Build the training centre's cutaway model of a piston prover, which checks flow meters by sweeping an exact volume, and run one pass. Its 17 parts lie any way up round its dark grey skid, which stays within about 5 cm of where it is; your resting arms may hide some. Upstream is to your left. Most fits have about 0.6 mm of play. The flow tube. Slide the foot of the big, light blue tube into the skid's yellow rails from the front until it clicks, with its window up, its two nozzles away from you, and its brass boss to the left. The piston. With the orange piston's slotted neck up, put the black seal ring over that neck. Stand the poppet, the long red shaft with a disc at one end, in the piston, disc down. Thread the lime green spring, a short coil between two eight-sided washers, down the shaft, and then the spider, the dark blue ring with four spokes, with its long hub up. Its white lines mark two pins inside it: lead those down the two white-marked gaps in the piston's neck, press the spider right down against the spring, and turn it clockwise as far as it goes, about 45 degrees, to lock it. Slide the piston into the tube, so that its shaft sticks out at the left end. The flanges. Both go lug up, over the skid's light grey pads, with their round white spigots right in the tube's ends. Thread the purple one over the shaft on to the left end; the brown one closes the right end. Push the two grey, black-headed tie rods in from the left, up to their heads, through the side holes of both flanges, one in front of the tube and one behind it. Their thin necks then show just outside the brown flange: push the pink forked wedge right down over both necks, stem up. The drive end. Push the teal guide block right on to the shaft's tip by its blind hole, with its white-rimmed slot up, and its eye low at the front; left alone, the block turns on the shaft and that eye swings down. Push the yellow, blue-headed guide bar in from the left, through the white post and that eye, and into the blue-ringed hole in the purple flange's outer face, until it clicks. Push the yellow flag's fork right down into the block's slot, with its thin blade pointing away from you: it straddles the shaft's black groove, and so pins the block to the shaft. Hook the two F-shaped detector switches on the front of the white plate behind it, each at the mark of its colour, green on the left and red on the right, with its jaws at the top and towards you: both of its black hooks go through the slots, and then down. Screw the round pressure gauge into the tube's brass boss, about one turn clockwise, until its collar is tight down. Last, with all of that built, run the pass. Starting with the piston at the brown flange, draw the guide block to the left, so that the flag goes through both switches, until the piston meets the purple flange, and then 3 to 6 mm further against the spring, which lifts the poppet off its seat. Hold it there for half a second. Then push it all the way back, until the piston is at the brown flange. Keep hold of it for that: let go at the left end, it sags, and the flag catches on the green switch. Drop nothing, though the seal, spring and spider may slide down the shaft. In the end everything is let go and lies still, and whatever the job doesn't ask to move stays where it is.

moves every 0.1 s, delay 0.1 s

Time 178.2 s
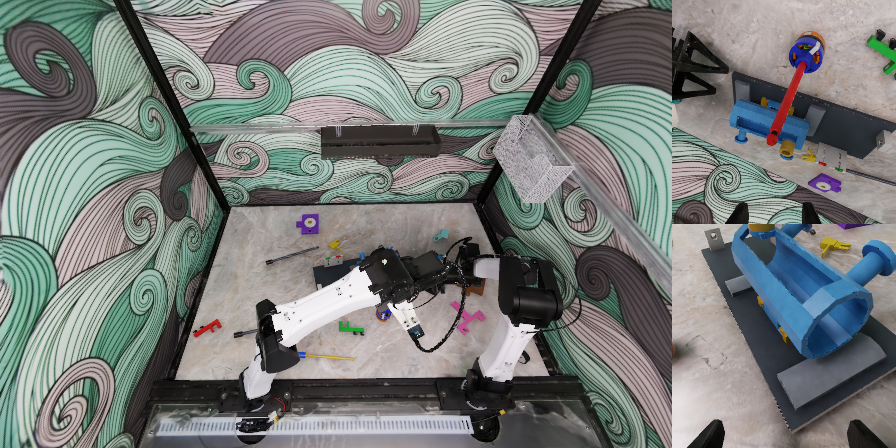C551 R563713366412541522526505596069 L531664329511589544410528465031

L504500505526506514500
L504501505526506513500
L506501505527507512500
L508502505527507511500
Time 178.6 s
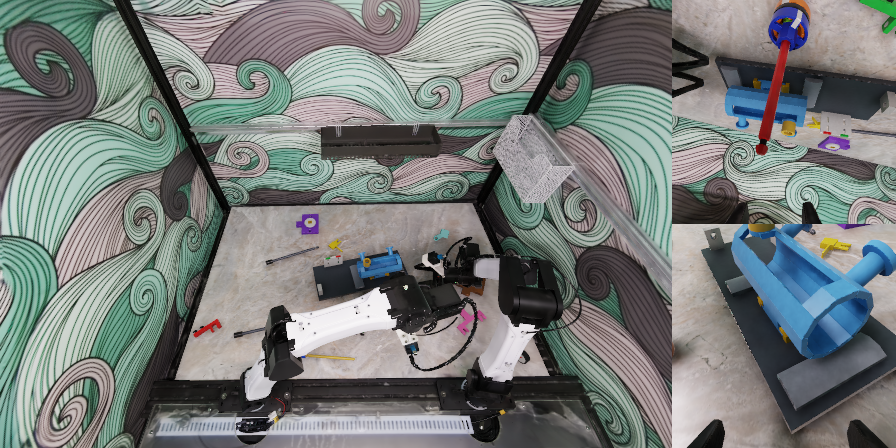C551 R563713366412541522526505596069 L531670327496578563403513479031

L509501505526507509500
L509497506521505505500
L508495507518504502500
L508493507515503500500
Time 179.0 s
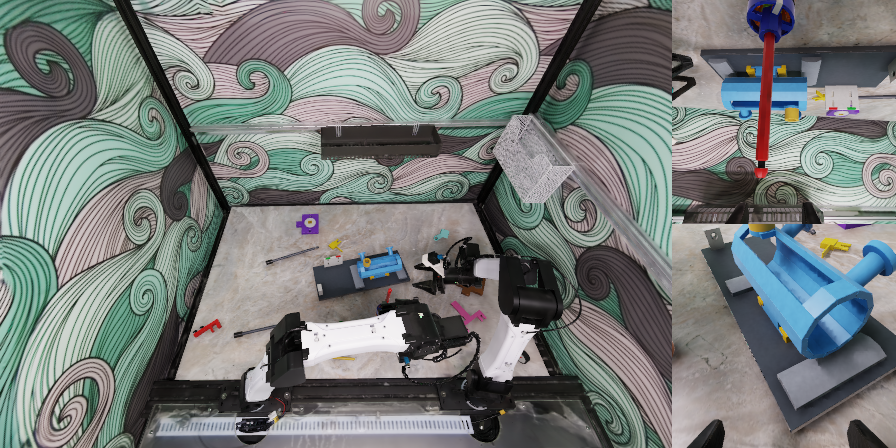C551 R563713366412541522526505596069 L532674326492566575401503487031

L507494505513503499500
L507495504512502499500
L507496502511503499500
L507497502510503500500
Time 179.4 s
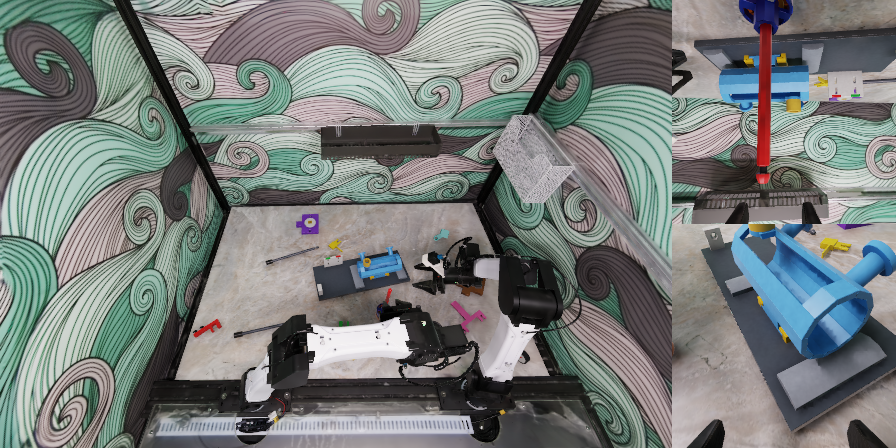C551 R563713367412541522526505596069 L532676326491558581401500489031

L506497502510502500500
L506494503508502498500
L505491503507501497500
L504489503505501496500
